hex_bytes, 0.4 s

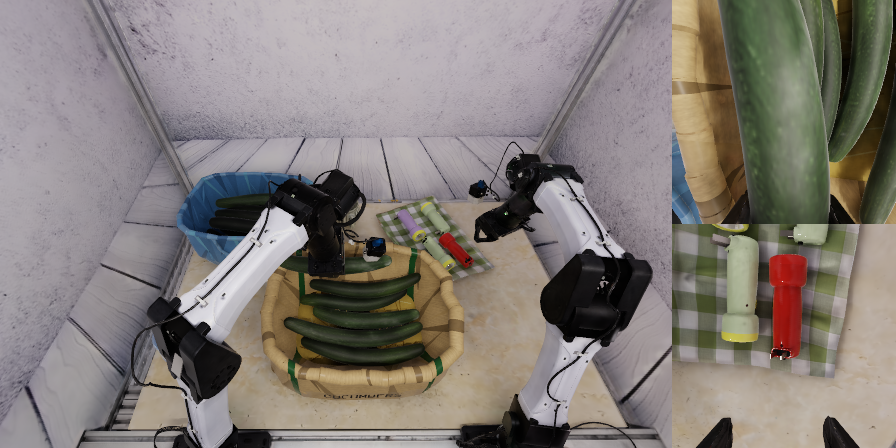R 393 627 517, -12 97 22, 89 1 45, 48. L -10 559 374, 17 97 20, 1 20 -98, 35. Camera 803, 0 75 66, 100 1 0

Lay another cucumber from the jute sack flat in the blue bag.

80080080080080080074E3AF4D08468FD7F3854ADF
